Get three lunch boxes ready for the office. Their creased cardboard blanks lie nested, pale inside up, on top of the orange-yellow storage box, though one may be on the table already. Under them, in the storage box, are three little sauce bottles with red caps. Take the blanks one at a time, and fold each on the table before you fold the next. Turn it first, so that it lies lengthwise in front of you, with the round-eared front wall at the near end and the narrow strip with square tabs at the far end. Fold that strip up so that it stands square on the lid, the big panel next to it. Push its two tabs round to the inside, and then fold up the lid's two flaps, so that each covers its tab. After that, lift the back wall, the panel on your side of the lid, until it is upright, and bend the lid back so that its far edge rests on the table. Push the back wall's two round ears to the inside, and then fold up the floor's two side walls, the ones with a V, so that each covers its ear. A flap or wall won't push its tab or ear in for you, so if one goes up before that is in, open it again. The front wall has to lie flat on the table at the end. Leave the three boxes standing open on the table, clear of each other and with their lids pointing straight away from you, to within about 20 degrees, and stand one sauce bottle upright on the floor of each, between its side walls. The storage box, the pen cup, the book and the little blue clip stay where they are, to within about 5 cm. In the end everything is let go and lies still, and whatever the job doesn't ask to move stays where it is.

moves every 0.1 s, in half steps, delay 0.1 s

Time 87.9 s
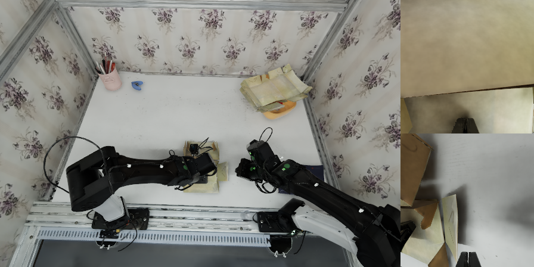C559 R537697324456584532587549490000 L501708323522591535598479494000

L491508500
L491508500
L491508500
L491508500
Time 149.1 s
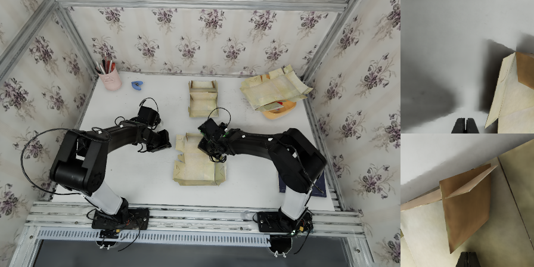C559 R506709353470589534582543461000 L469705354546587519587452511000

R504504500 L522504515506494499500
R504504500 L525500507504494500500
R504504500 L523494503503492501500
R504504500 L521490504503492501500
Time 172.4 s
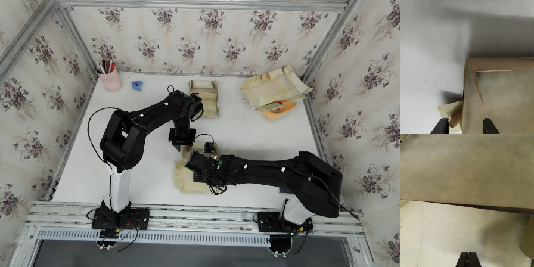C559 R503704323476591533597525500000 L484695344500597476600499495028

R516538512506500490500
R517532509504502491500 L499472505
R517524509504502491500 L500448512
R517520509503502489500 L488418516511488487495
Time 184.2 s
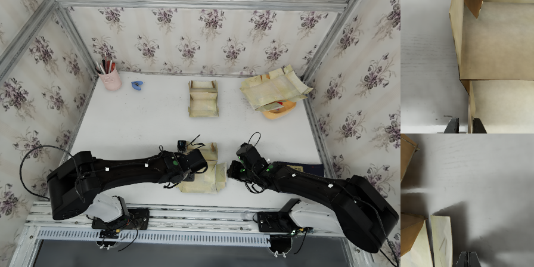C559 R531708327455583532586550490000 L485702323504592538600497497010

hold
hold
hold
hold
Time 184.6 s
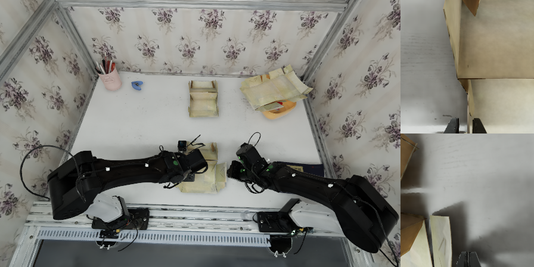C559 R531708327455583532586550490000 L485702323504593537600497497010

L503498501501498497495
L501498502502498499495
L501498502502498499495
hold
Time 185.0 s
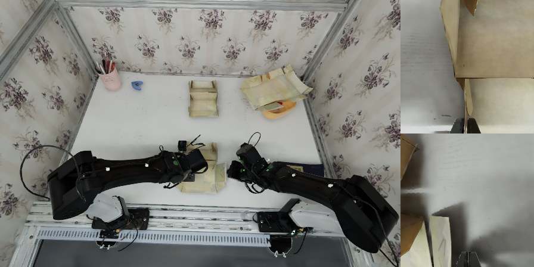C559 R531708327455583532586550490000 L485702323505593537600496497002

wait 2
L500498500500500500506
R491498492
R481498483
R476490482
R475484489
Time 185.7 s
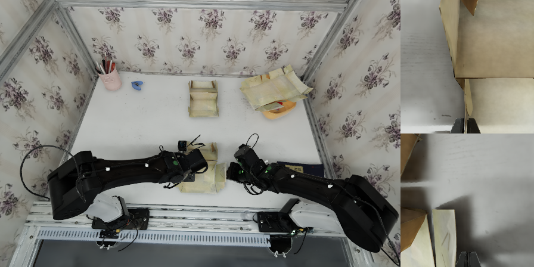C559 R529708325455584531586550492000 L485702323505593537600496497002

R476474498
R468464500
R462458501
R459460500499498507500 L503498501
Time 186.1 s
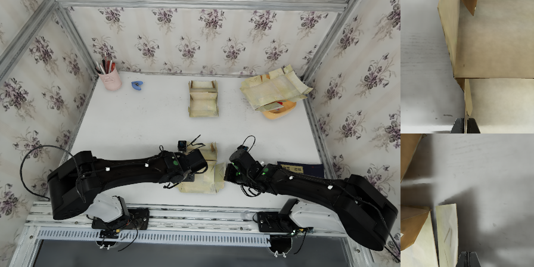C559 R527706324458584534588547490000 L485702323504593537600497497001

R462470501499500505500 L505498501
R472482500 L505498501
R485490502 L503498501
R493490504
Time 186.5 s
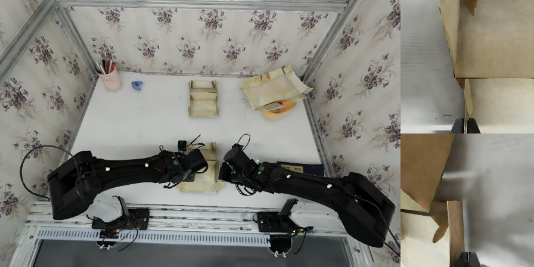C559 R521703323455583532586550492000 L485702323504593538600497497002

R497490506
R497490506
R497488506
R497490506
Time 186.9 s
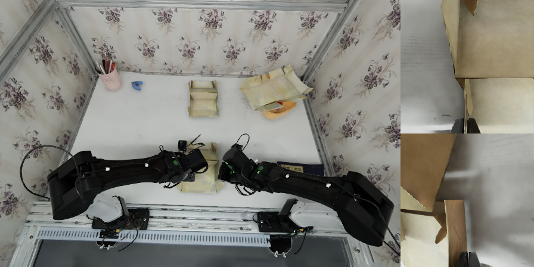C559 R521703323455583532586550490000 L485702323505593538600497497002

R490492503
R482496501
R486498499
R491498500
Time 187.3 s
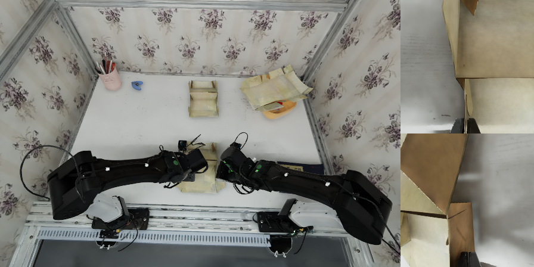C559 R519702324456584533586550490000 L485702323505593537600496497002

R515486503
R533474506
R563454515499498498500
R585440523498496497500
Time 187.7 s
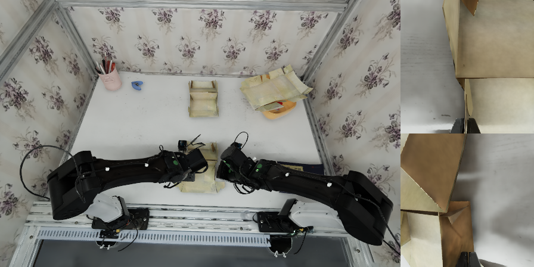C559 R521700325457584533586549489000 L485702323505593537600496497002

R598436523494494494500
R599442513492488491500
R584460498490486490500
R567472487490482490500
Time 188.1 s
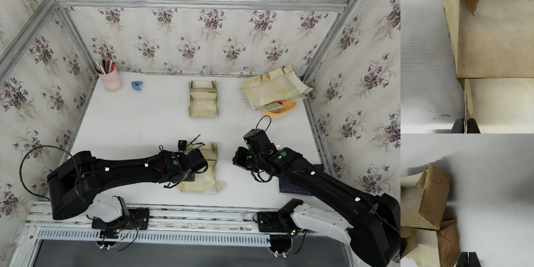C559 R536688333460584537586548484000 L485701323505593537600496497002

R542484481490482494500
R527488482492484498500
R512492484496488500500
R502492487499490503500
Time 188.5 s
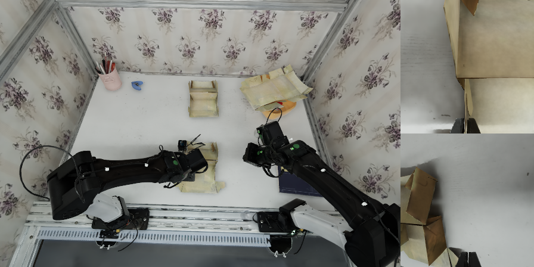C559 R544686333462587531589543485000 L485701323505593537600496497002

R499494489500492504500
R497492495500494504500
R497492495500494504500
R498492497500496504500
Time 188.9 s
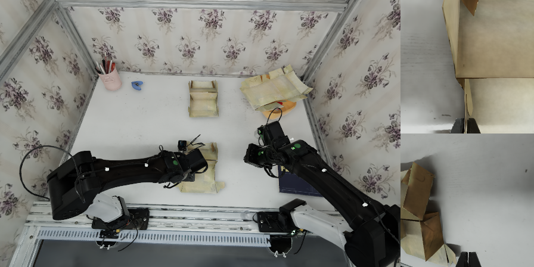C559 R545686332462588529589543487000 L485702323505593537600496497002

R497492499
R497492499
R498496501
hold
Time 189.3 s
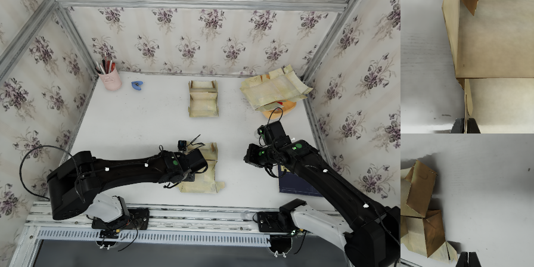C559 R544685331460587529589544488000 L485702323505593537600496497002

hold
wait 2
L500486500
L498474501
L475466509502500499500
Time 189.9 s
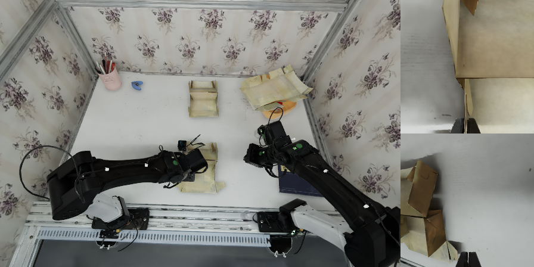C559 R544685331460587529589545489000 L485701323505593537600496497002

L455462519
L418472530
L388492529499504505500
L372506529495508507500
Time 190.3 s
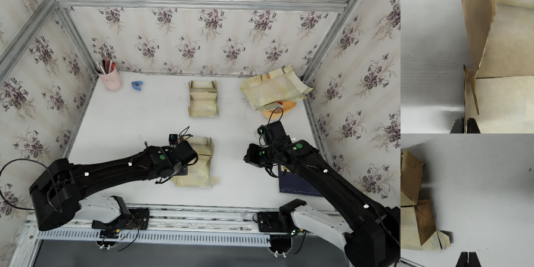C559 R544685331460587529589545489000 L476695328506591540600493501002

L376506529497512506500
L384504531496516505500
L390504533498520504500
L394502535497524502500
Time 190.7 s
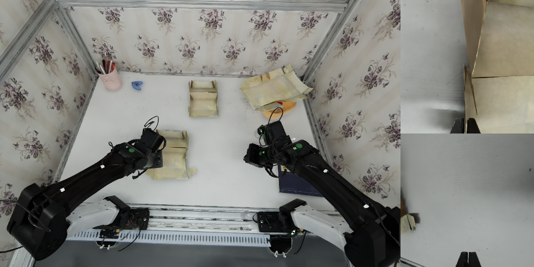C559 R544685331460587529589545489000 L452696334501592540600495508001

L396502536498526501500
L399498541502528499500
L402498546503528498500
L414496551505528497500
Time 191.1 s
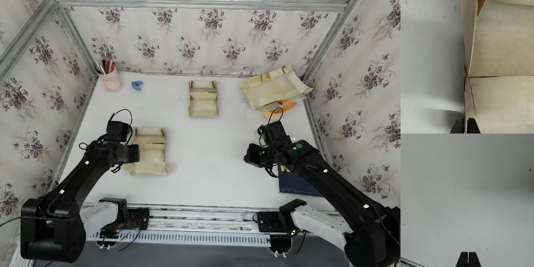C559 R544685331460587529589545489000 L430697338499593536599497510001

L427488558510528497500
L451494555512526498500
L469504547512524498500
L490510538511520499500
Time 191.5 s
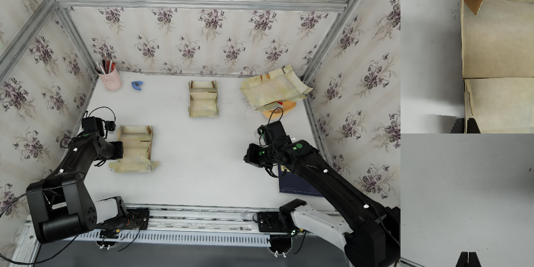C559 R544685331460587529589545489000 L416699342502594534600496506002

L500510532511514499500
L505502529511510499500
L507500524510508497500
L508500518507508496500
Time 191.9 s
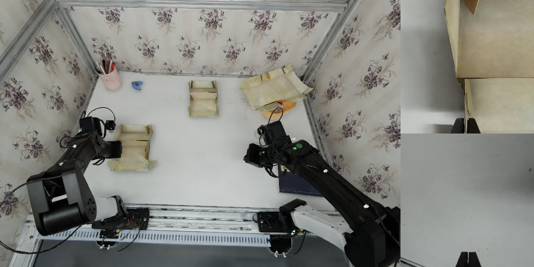C559 R544685331460587529589545489000 L414701344503593536600497501002

L509502516504506495500
L510502513504506495500
L510502513504506495500
L509500511504504495500
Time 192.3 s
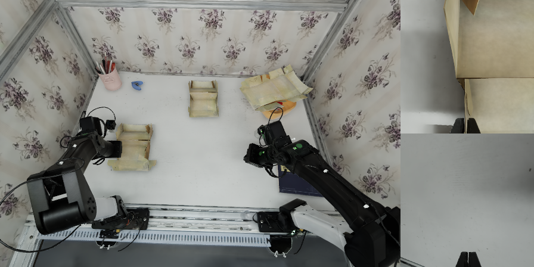C559 R544685331460587529589545489000 L415701345503593536600497500002

L507500508
L505500504
hold
hold
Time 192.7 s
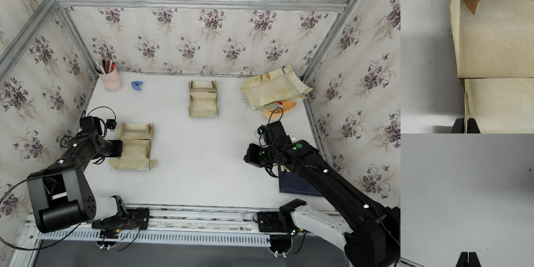C559 R544685331460587529589545489000 L415701346505592538600495498002

hold
hold
R499500523505496481507 L499500498498500501525
R500500548508492461507 L499500498498500501525
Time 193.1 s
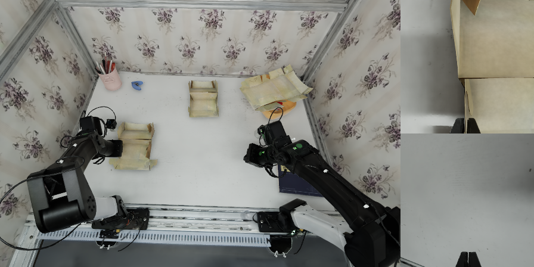C559 R544685332460587529589544488000 L415701346506592538600495498006

R503498586514484432508 L498486492498500501515
R505496605521478412506 L498470488
R517496615524476397509 L495438475
R527496616525476387506 L493408467
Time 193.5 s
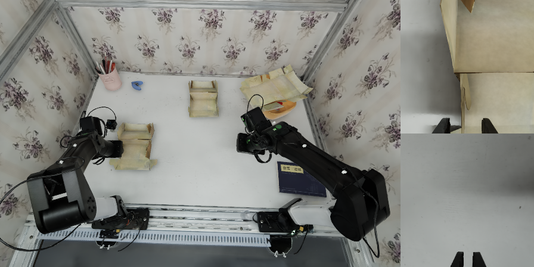C559 R541685346484593532598517497009 L416700345506593537600494498026

R535494614525476382508 L515390445501500497500
R537492614523476379506 L543392418495500491500
R538486612524476376509 L597434420485498478495
R537478613523476374506 L637470434478496466495
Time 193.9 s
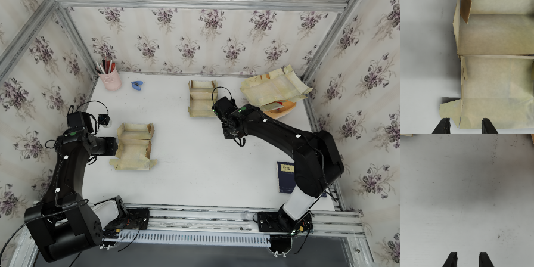C559 R541686366527586544593466509019 L417683340505590543600496498025

R534472612523476374509 L663502451474492458492
R529466615524476372506 L660508462474482455492
R532470620523476379508 L653508470476474454492
R533476626523478386505 L651508478479472455494
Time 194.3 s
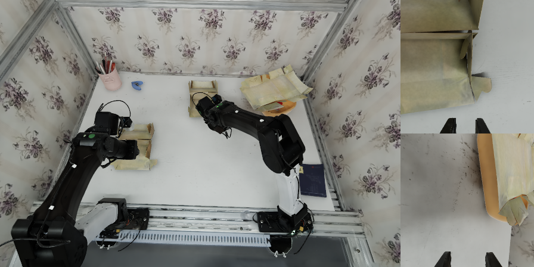C559 R544688385561555558559420514030 L443682334523592532597478492014

R540486606518486418500 L626504491483472462495
R550496584513498446500 L601500500486472467500
R539498561510502469500 L567498508491474475495
R524500542508502482500 L546496508495478482495
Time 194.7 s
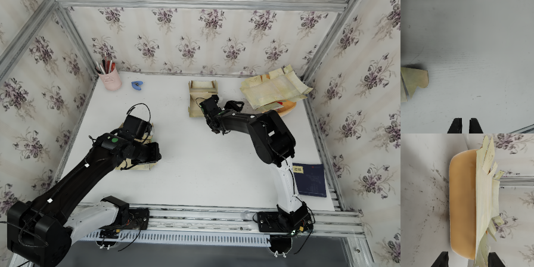C559 R550689401569527567525404512033 L464683331537589526592461500002

R511502519505500488500 L526496506498484488500
R503506505501500490500 L512498505498488492500
R502508496500500491500 L504500502498490497500
R501510495498502492500 L501500502499494498506
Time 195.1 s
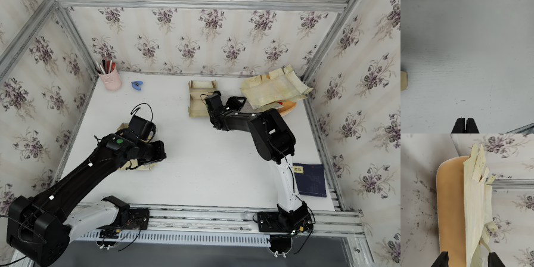C559 R552688406570522568522403509033 L468683331541587527590456506000

R502514492496502493500
R502514492497502495500
R502512492497502495500
R503510494
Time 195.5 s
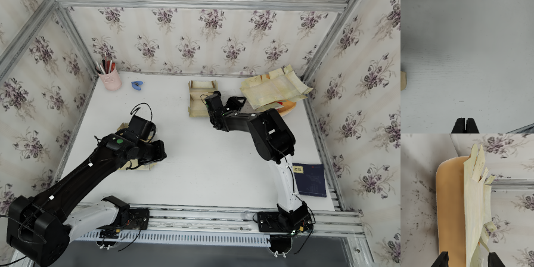C559 R552688406570521568520402509033 L468683332541587527589455508000

R502506496
R499502498
hold
hold
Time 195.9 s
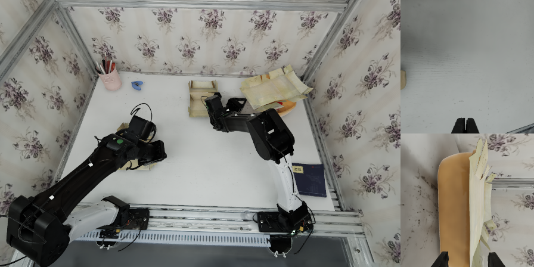C559 R553689405571520567519402510033 L468683331541587527589455509000

R505502509
R512504516
R524508530
R533510541
R534508543
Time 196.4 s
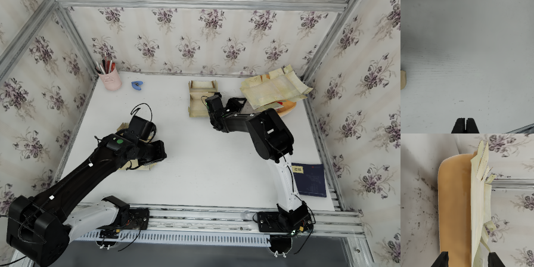C559 R554690407571519567518402510033 L468683331541587527589455509000

R526502542
R511494535503496505500
R502488531506496506500
R496486525506494506495
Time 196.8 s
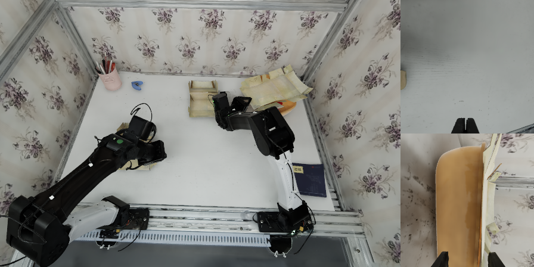C559 R560693410573520565516402511033 L468683331541587527589455509000

R494488522505494504495
R494492517503496505492
R496494516503496505492
R496494516503496505492
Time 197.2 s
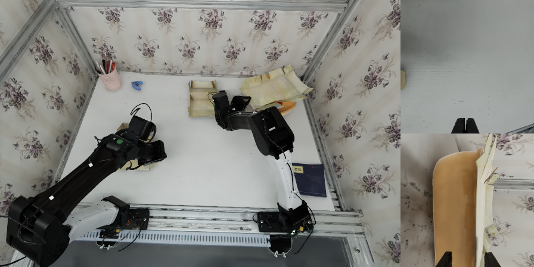C559 R559692411573519566516402510025 L468683331541587527589455509000

R496492516503496505492
R496492514503496505492
R499494510502498503492
R500498504501498502495
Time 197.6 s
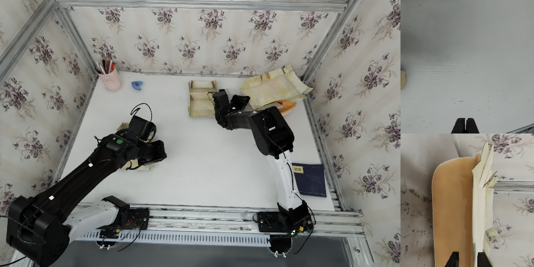C559 R559692413571520567518402509014 L468683331541587527589455509000

hold
hold
hold
hold
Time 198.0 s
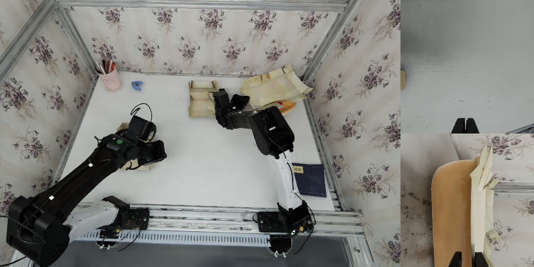C559 R559692414571520568519402509010 L468683331541587527589455509000

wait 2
R501500497500502500495
R501500497500502500495
R501500497500502500495
hold
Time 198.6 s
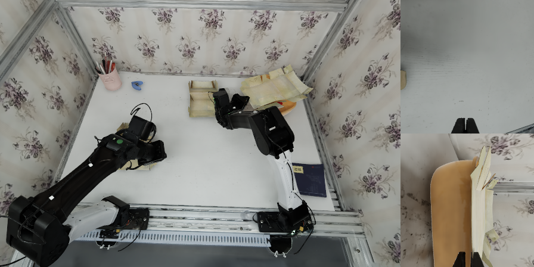C559 R559691414571519568519402508003 L468683331541587527589455509000

R501506497
R500514496493498499500
R500514496493498499500
R500514496493498499500
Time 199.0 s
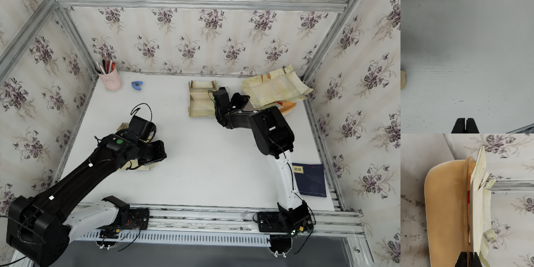C559 R559690414572518567519402506001 L468683331541587527589455509000

R498498497493498499506
R497482495493498499500
R496450493495498499500
R494418494496498498500
R492388493502498492500
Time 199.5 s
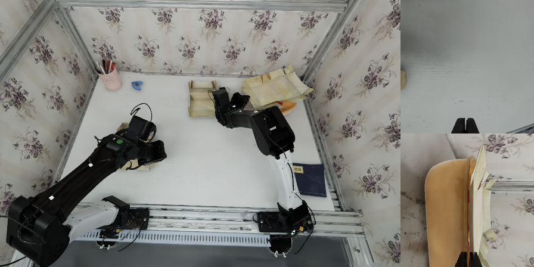C559 R559689413572520567518402510002 L468683331541587527589455509000

R490364494509500488500
R492382498511500491500
R492410498511502496500
R491436496511502499500
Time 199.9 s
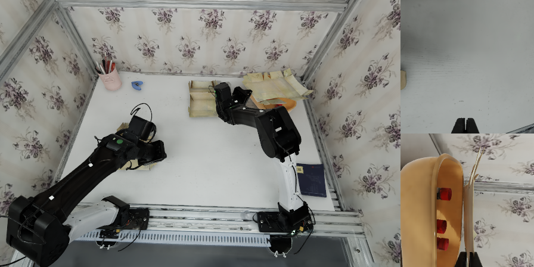C559 R559679413572517567513402511002 L468683331541587527589455509000

R491448496509502500500
R491450496509502500500
R491450496512502500500
R493452495510502501500
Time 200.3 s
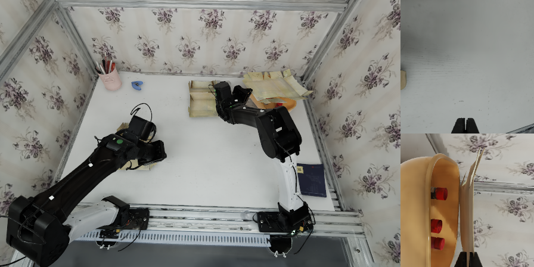C559 R559677413572516567512401512002 L468683331541587527589455509000

R495460499510500501500
R497474499508500502500
R501492502
R501506502
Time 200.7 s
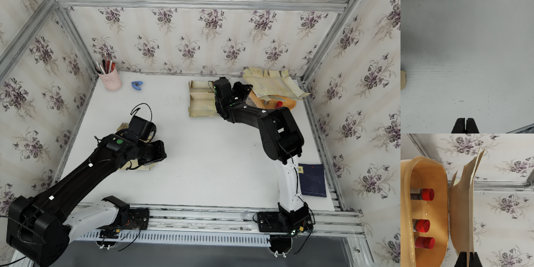C559 R558671413573513567512401507002 L468683331541587527589455509000

R500510500
R500510500
R500510500
R500510500
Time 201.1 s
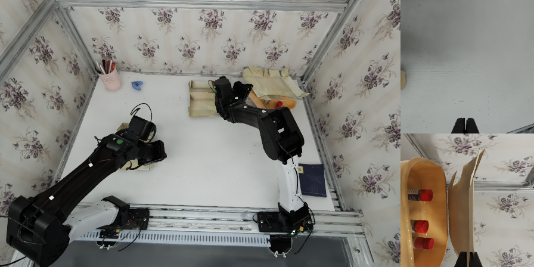C559 R558670413573513567512401506002 L468683331541587527589455509000

R500510500
R500510500
R500510500
R500510500
R500510500
R500510500
R500508500
R500508500
R500508500
R500506500
R500506500
R499504503
hold
R495478499501500495500
R491452496504500491500
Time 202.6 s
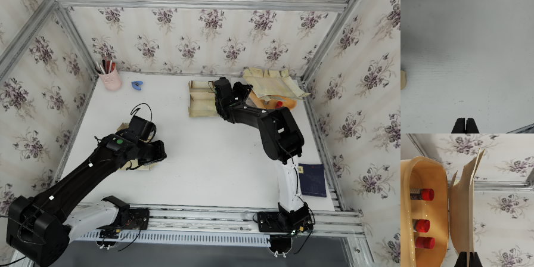C559 R558671413573513568512401506002 L468683331541587527589455509000

R482414492505500485500
R476382486506502483500
R466354464509498483500
R459326445513494486500
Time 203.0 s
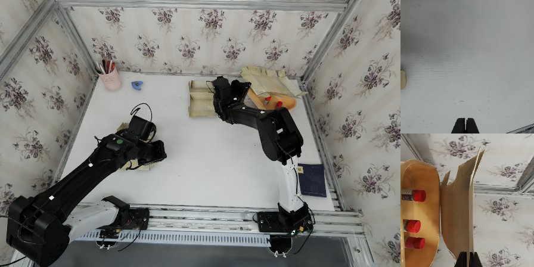C559 R555666413572509569504400508002 L468683331541587527589455509000

R451352406515478494500
R450400372512466498500
R448454357506458499500
R442478362506452499500
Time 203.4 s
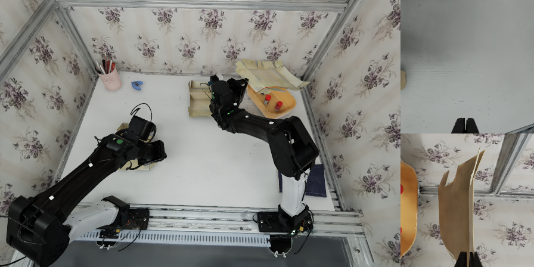C559 R546649397562503578499400504002 L468683331541587527589455509000

R438484367506448503500
R440482366507448505500
R440478366508448507500
R440480366508448509500
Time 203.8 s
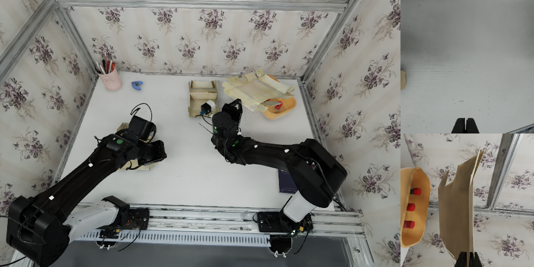C559 R536651374538503592496400505002 L468683331541587527589455509000

R440486366507448508500
R442492365504450507500
R443496364504450507500
R444498366501452506500
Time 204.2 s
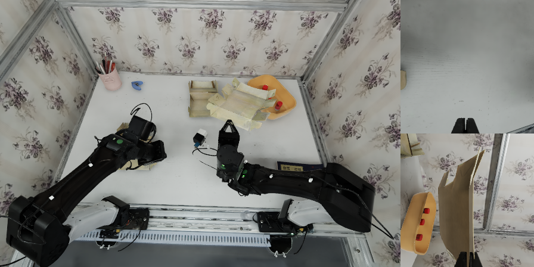C559 R525651351508502600497400502002 L468683331541587527589455509000

R449504366500454504500
R452506366499456503500
R460534378500462500500
R468560392499468498500
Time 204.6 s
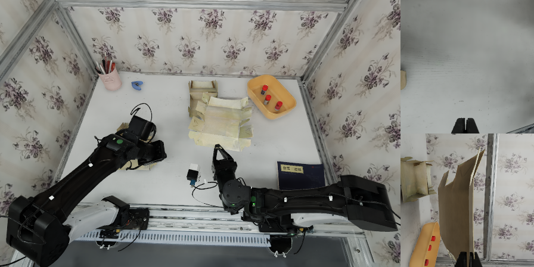C559 R513652327476501597499400501002 L468683331541587527589455509000

R487600436497484499500
R496624472496496505500
R504634491481504511500
R506628490467506519500
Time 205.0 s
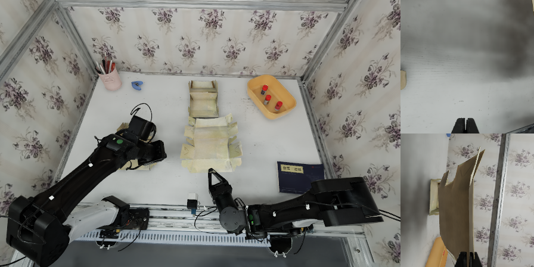C559 R510672315464506593489401502002 L468683331541587527589455509000

R501600481443506525500
R499600478425506517500
R502592483419504507500
R515588489419504500500
